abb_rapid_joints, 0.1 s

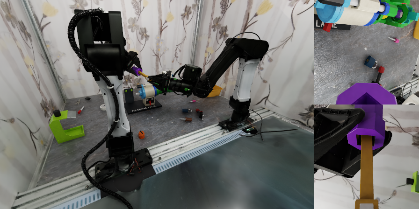R joints 66 96 38 69 10 82, 215 108 246, 55 81 18, 19 9 -98, 16. L joints -11 88 91 -72 39 -32, 302 140 265, 16 -65 -74, 15 -73 67, 35. Camera -328 326 430, 80 -37 -48, -42 -91 0
T_ROB_R: MoveAbsJ [65.6,96.2,37.8,69.4,10.1,82.1], vmax, fine, tool0;
T_ROB_R: g_MoveTo 16.0;
T_ROB_L: MoveAbsJ [-11.2,87.7,91.5,-71.5,38.6,-32.3], vmax, fine, tool0;
T_ROB_L: g_MoveTo 35.0;

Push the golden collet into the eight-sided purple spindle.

T_ROB_R: MoveAbsJ [65.7,96.2,37.9,67.8,9.3,82.2], vmax, fine, tool0;
T_ROB_R: g_MoveTo 0.0;
T_ROB_L: MoveAbsJ [-10.5,86.3,89.3,-71.8,40.0,-32.7], vmax, fine, tool0;
T_ROB_L: g_MoveTo 0.0;
